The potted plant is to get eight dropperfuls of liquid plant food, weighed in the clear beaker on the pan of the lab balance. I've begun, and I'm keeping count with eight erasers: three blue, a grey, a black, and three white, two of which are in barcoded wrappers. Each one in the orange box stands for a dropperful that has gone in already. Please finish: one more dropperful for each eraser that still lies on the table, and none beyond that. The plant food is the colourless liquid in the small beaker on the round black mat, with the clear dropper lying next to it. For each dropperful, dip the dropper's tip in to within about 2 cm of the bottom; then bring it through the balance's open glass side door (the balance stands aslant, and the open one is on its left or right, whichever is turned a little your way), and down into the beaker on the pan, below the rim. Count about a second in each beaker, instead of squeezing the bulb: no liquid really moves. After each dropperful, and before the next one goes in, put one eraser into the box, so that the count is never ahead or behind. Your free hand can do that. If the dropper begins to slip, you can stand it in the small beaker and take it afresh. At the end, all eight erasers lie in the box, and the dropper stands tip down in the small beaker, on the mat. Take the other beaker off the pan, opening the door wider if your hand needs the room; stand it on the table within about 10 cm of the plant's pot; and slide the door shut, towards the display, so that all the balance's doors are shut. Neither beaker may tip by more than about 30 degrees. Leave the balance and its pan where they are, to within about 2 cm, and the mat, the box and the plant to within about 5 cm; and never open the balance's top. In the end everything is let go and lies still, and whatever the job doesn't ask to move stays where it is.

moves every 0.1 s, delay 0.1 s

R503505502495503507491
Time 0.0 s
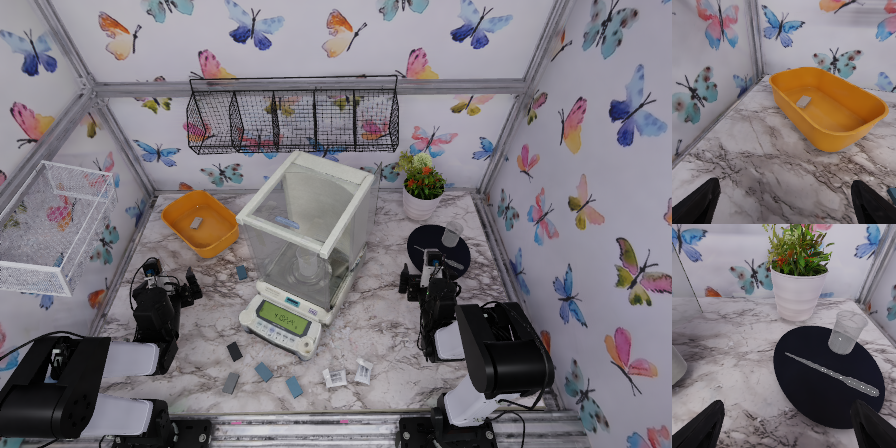C551 R559698375506528596600496495094 L396694366470526592595500531094

R505510504490506513491
R510510509485512524482
R516505515483517533482
R521506517479524540482
R522513515475528545482
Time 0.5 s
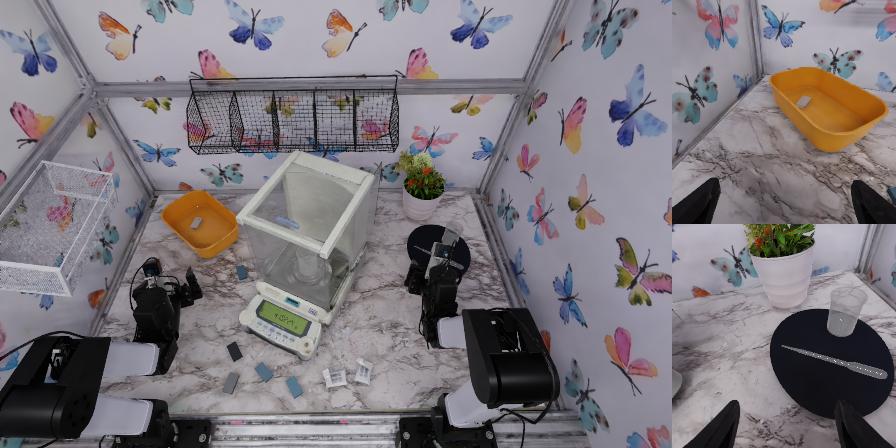C551 R562700379509541591597516483069 L396694366470526592595500531094

R522519511473532547482
R522523508472535547488
R522528504472537544495
R521527502472537541500
R517523498476534535500
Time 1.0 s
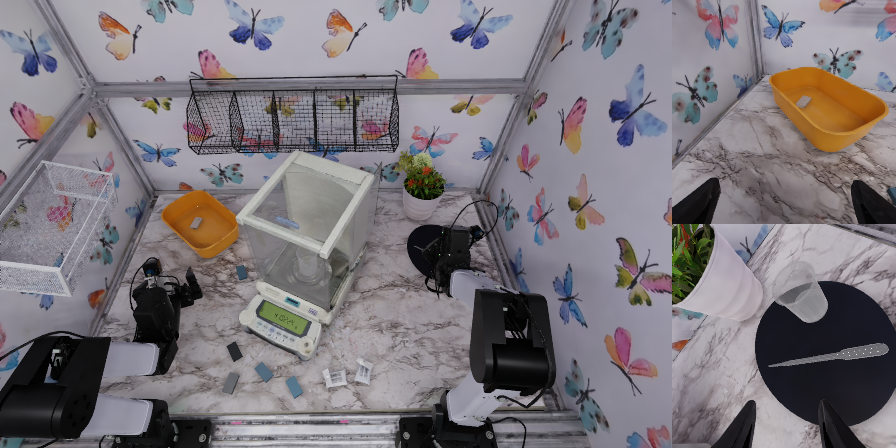C551 R572701390512568572563551441047 L396694366470526592595500531094

R514518496479530529500
R510517493481526525500
R509515493481525523500
R510514494481524522500
R510513494481525522500
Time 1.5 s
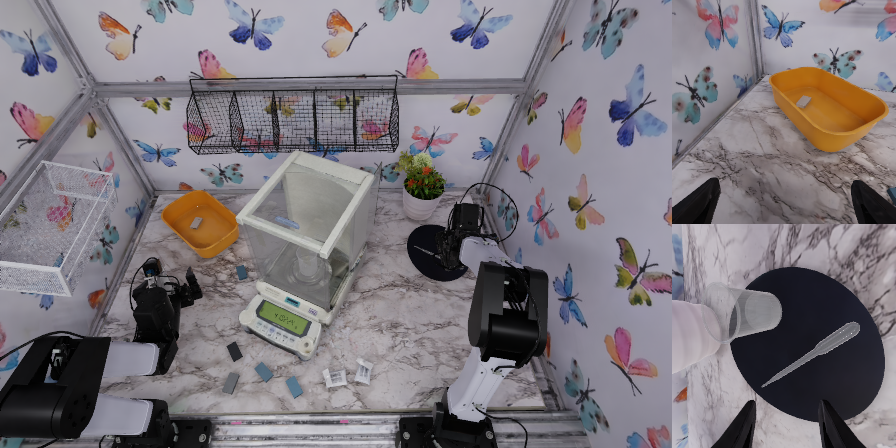C551 R579705392508586551520549415047 L396694366470526592595500531094

R509513493481524522500
R508513491480524522500
R507513489480523523500
R506513488480523524500
R504513487481521525500
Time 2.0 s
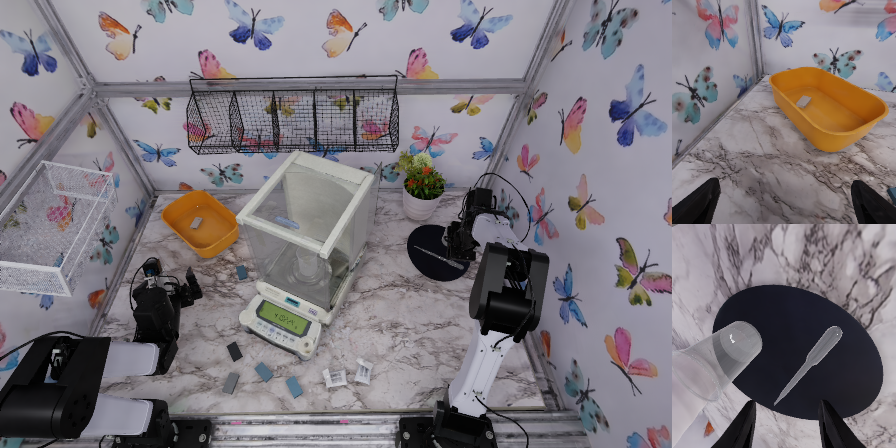C551 R584708395498594534483533407047 L396694366470526592595500531094

R502512486481519525500
R500512486483516524500
R499511487485514522500
R497512488487512519500
R497514489488510517500
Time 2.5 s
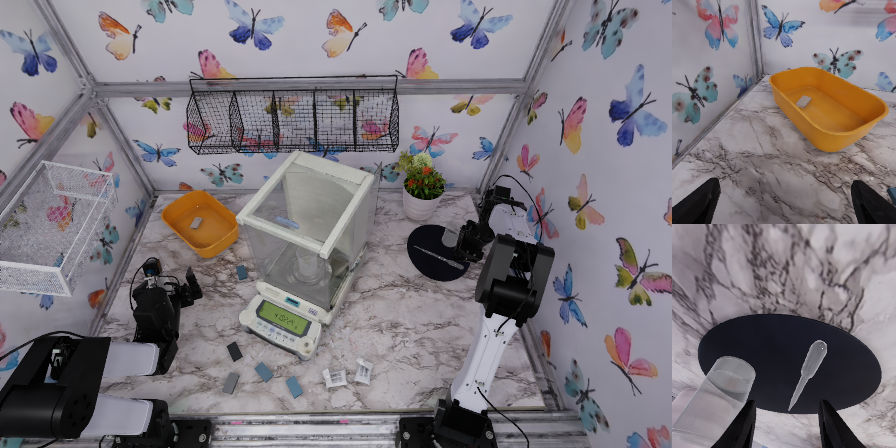C551 R589711395480595523457512411047 L396694366470526592595500531094

R496519490491507512500
R496524492493504508500
R495524492494502505500
R495525492495501503500
R496520492495501503500
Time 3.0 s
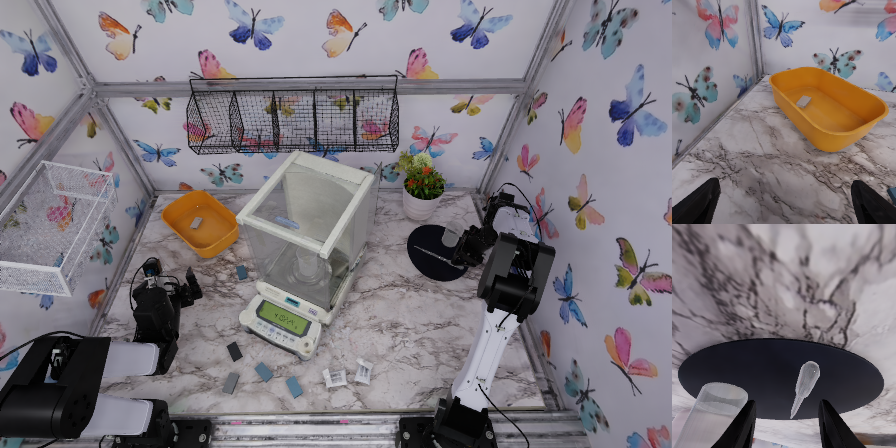C551 R589717394472594520451503413047 L396694366470526592595500531094

R497514493495501502500
R497509494496501502500
R497508494496501502500
R497508493496501502500
R497508492495500502500
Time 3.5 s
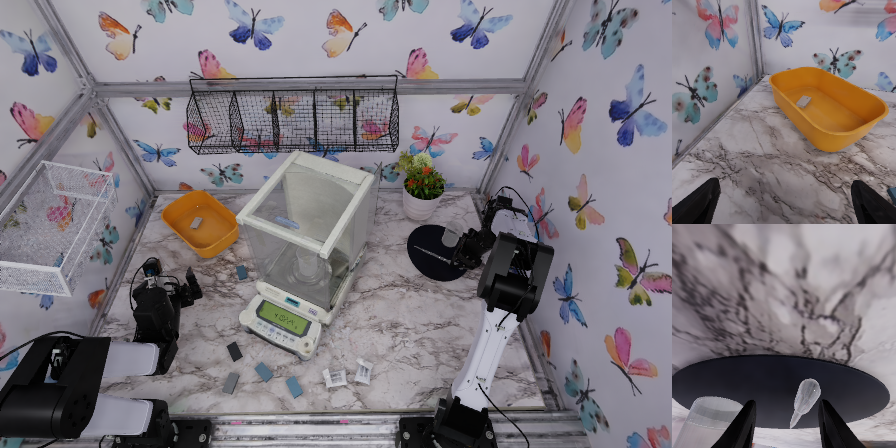C551 R589719394472594519450503413047 L396694366470526592595500531094

R497508492495500502500
R497506493496500502500
R498502495
R498500497
R498500497
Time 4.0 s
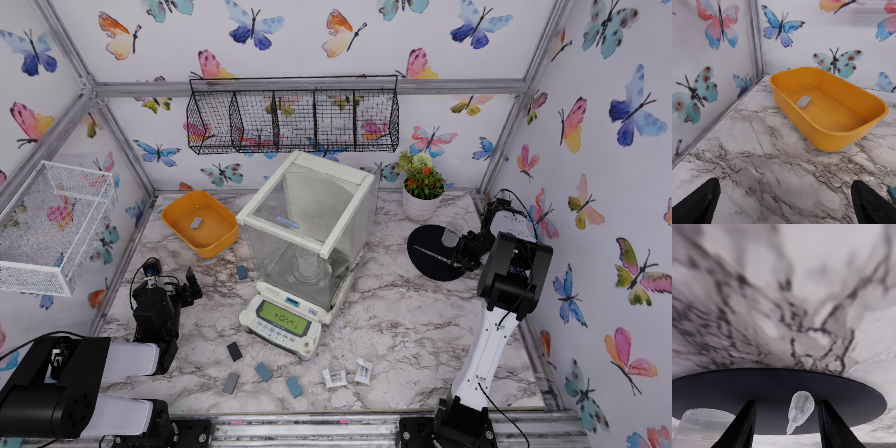C551 R588721393471594517450500413047 L396694366470526592595500531094

R499500497
R499500497
R499500498
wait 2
R500506500500503500491
R500511499500506500491
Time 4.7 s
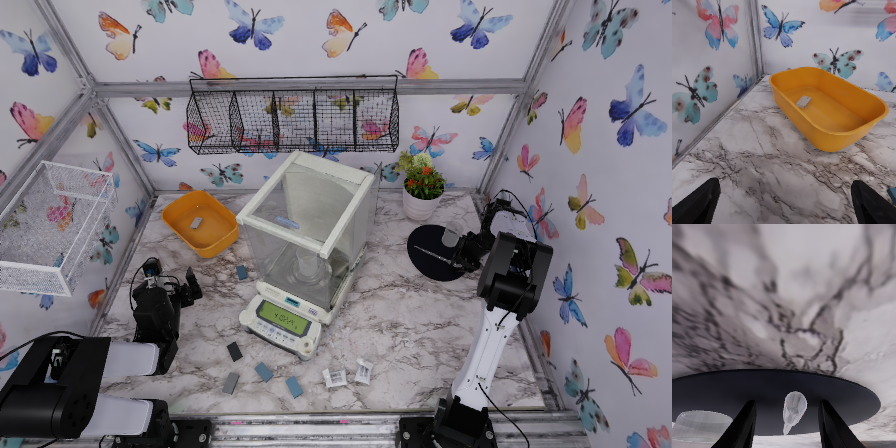C551 R588721392470594516450499414045 L396694366470526592595500531094

R499511499500506500482
R499511498500504500482
R501511497499502498482
R500511496499501498483
R500511496498500498486
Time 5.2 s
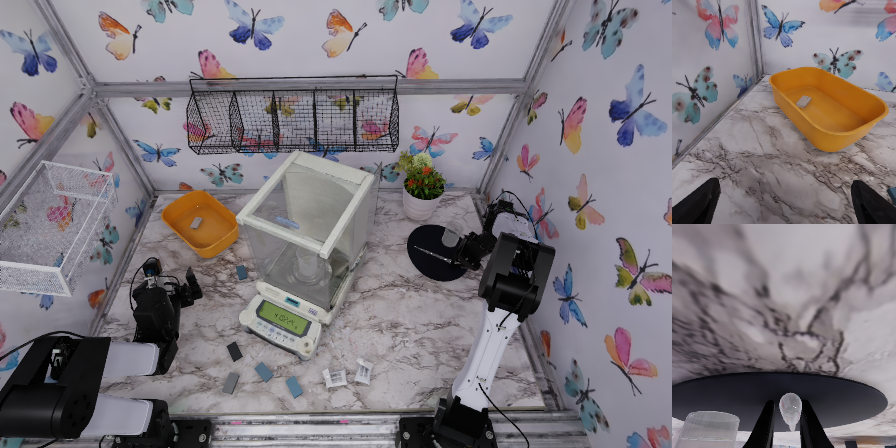C551 R588721393468593519445498416017 L396694366470526592595500531094

R501509496498500497490
R501497495498500497491
R500484494498500497495
R501472495499498495495
R502461497501496493495
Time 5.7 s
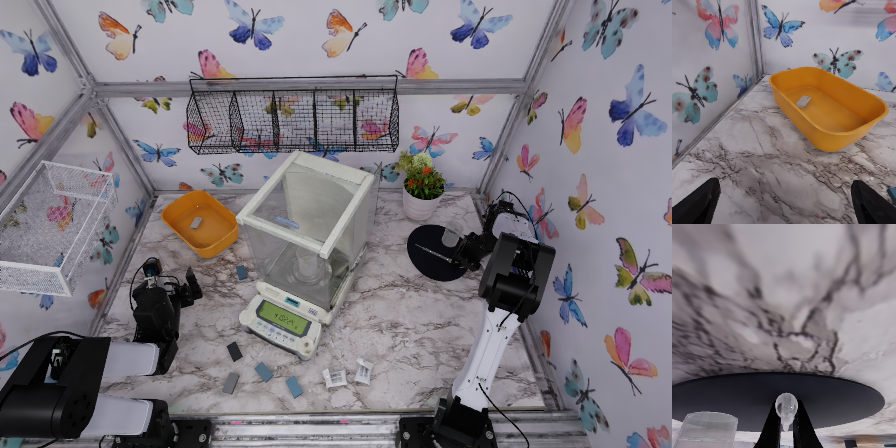C551 R588721391468593517445496417011 L396694366470526592595500531094

R506447509510488484490
R508437518518480475490
R508426525526471466490
R509420530531465460490
R509422531534462456490
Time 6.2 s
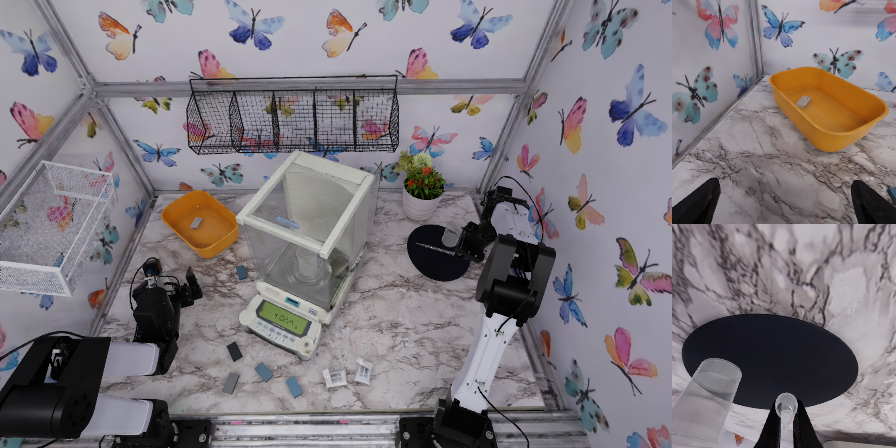C551 R587707392481596520461511409011 L396694366470526592595500531094

R509428531534462455490
R508435531532465456490
R508437532531467458490
R507440534532464458490
R507440534533460458490
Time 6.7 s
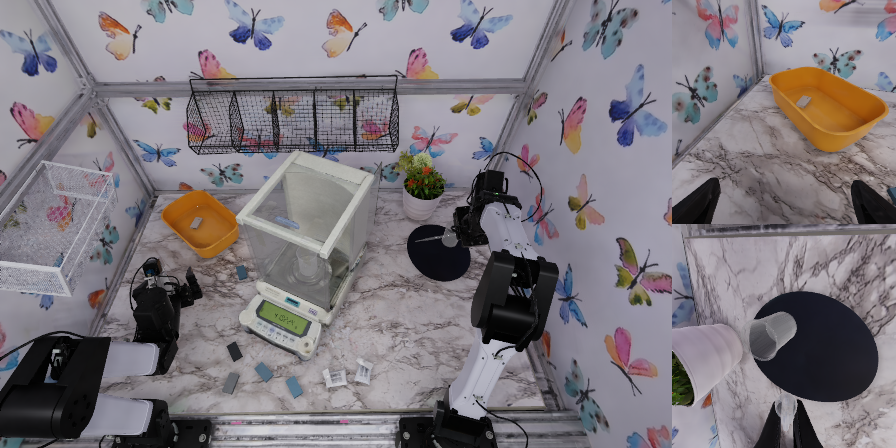C551 R586691397505589545516544411011 L396694366470526592595500531094

R507440534534457457490
R506438535535456455490
R504438534535459456490
R503437533534462457490
R504436530534467458490
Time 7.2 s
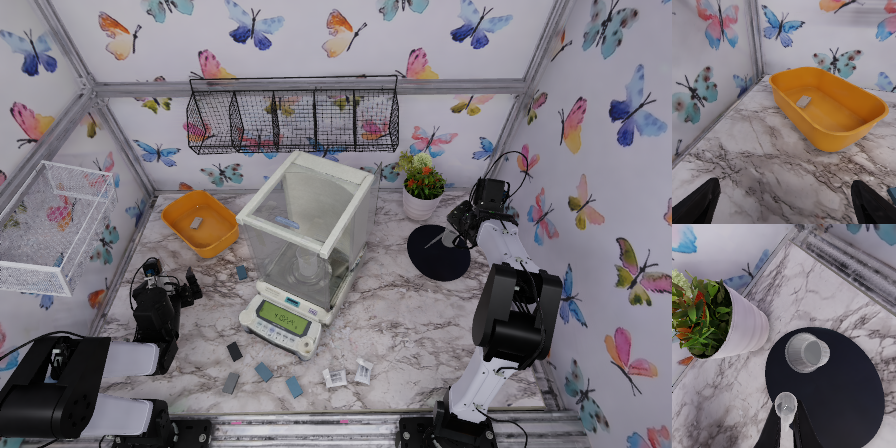C551 R585685403507573568572544446011 L396694366470526592595500531094

R504435528534469459490
R503437523532473461490
R502438521531477463490
R502440517529482469490
R501443514526486474490
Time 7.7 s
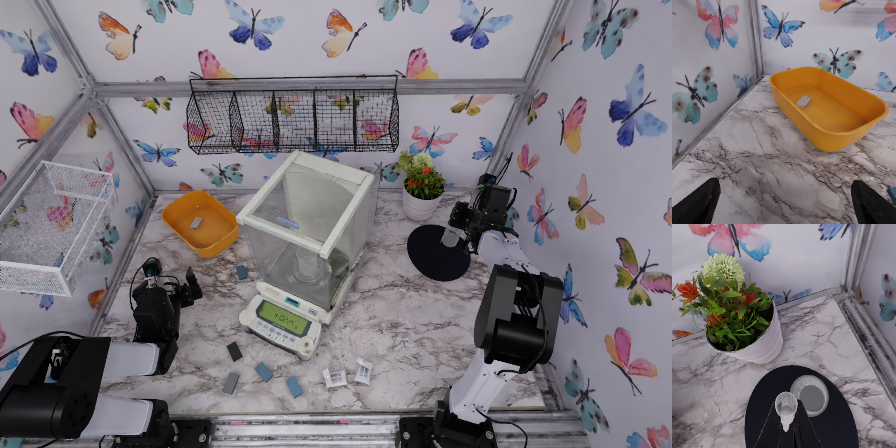C551 R586680409503556583596521483011 L396694366470526592595500531094

R502445512524489478490
R502448510522491480490
R502452508520494484490
R502456506518496488490
R502458505516498491490
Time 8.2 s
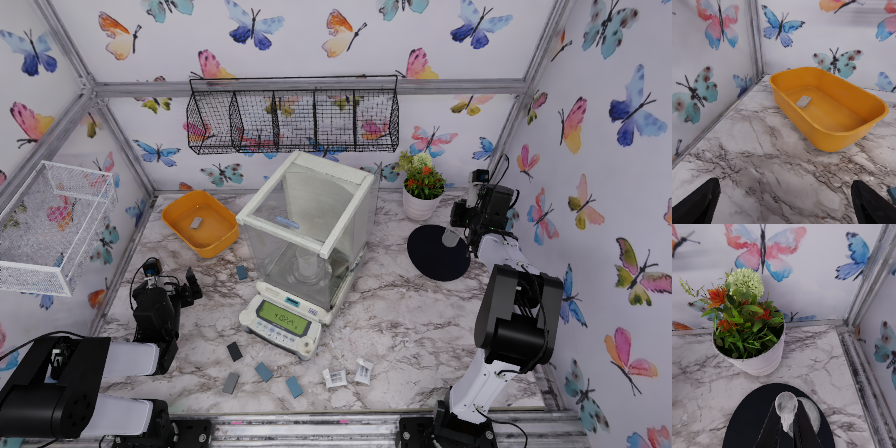C551 R585677412500547588600505497011 L396694366470526592595500531094

R503459504516499493490
R503459504515499493490
R503460504515499493490
R503461504514499494490
R503466504512500495490
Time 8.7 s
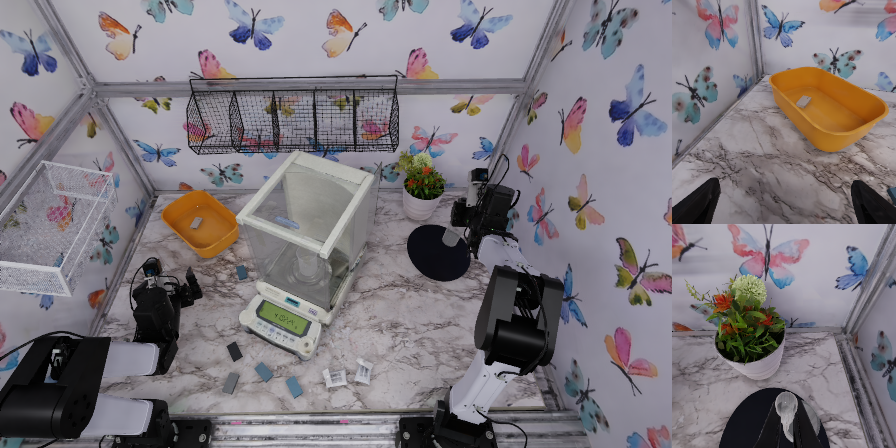C551 R585674412500543590600502499011 L396694366470526592595500531094

R502476504509500497490
R501489503505500499490
R500497502
hold
R500503500
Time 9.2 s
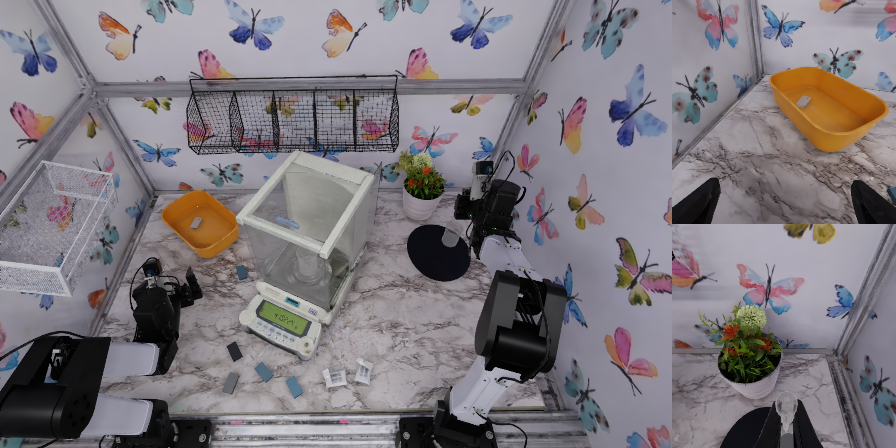C551 R586666413502533594600498499011 L396694366470526592595500531094

R500504500
R500504500
R500504500
R500504500
R500504500
R500504500
R500504500
R501509499497495500490 L505506502494501498491
R503514498495489500490 L509513505489503495491
R504528499494489499490 L518516512481504491482
R503540502495490498490 L525516517476506487482
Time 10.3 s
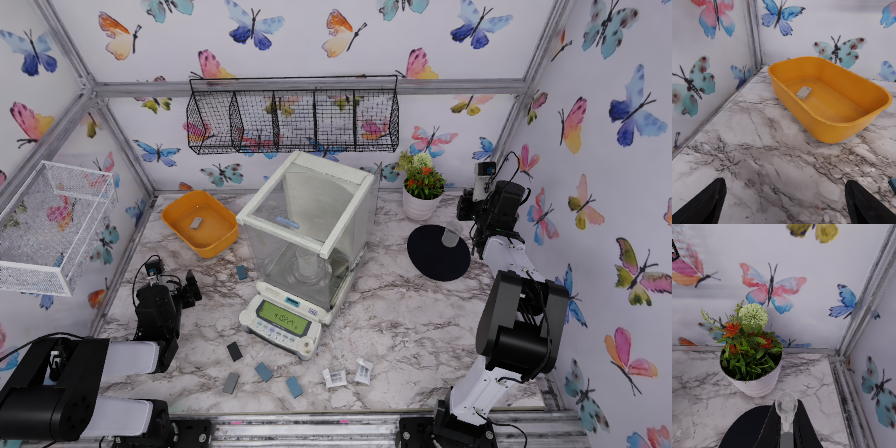C551 R588667412498534594600499503011 L396696367471533590595500531083

R498549504496492498490 L533519519469506484482
R497553503498494499490 L537527515463505483483
R497548503500496499490 L540535510457503483489
R498539504501498498490 L541542505453501484500
R500520505503498497490 L539540499453498486500
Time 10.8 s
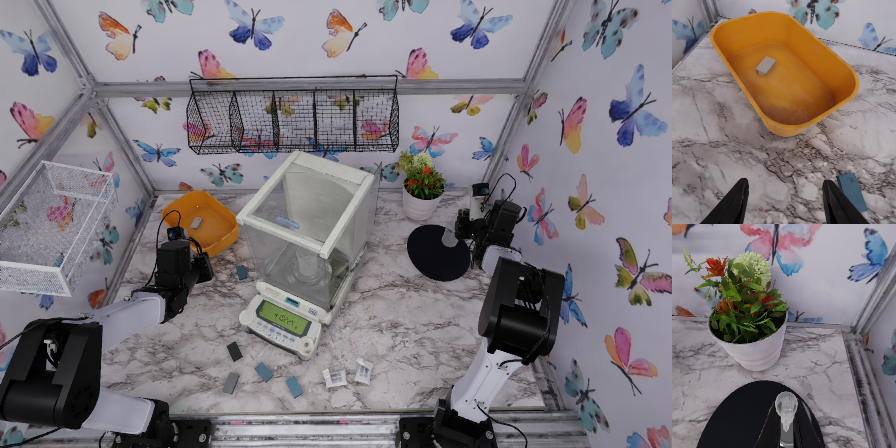C551 R588687411491541591600501509011 L410698381487563576597491524054

R500505505504499497490 L537535496455496488500
R500498505504499497490 L530528492461495491500
R500501504 L524523488466495493500
R500503502 L521521485469494497500
R500504502 L523519487470494499500
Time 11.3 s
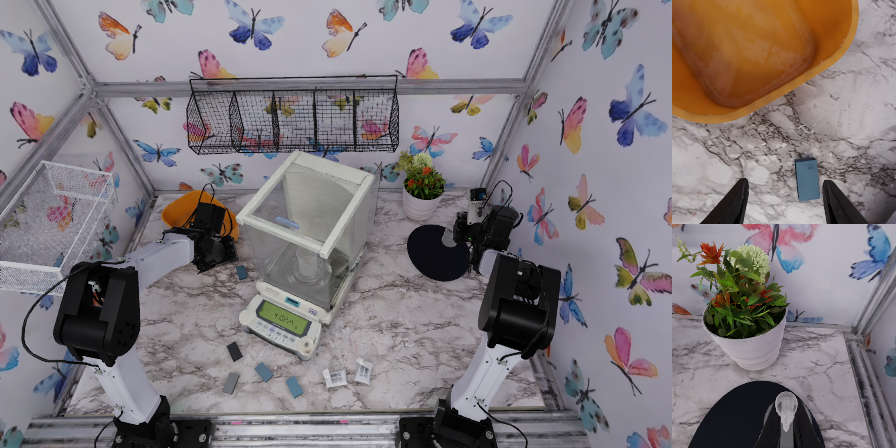C551 R588688412492538592600499510011 L423707387496591542595490530054

R499505502 L522520490474495501500
R499505501 L519522489478496502500
R499503501 L509527486484496502500
L503530487489497502500
L499527488493498502500
